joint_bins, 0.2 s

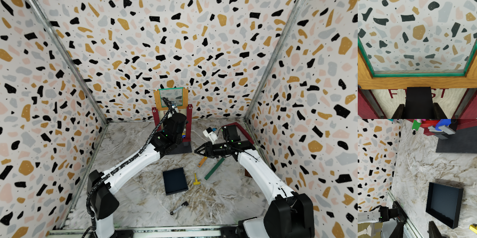R joints 9 85 69 -40 -53 19, 320 -117 231, 20 84 -50, 24 -54 -81, 28. L joints -46 112 108 -13 -50 -13, 467 3 359, 98 7 -19, 8 -100 0, 30. Camera -43 -27 865, 68 0 -73, -2 -100 -2

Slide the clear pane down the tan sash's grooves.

128 128 128 128 128 128 78 128 128 126 129 128 128 48
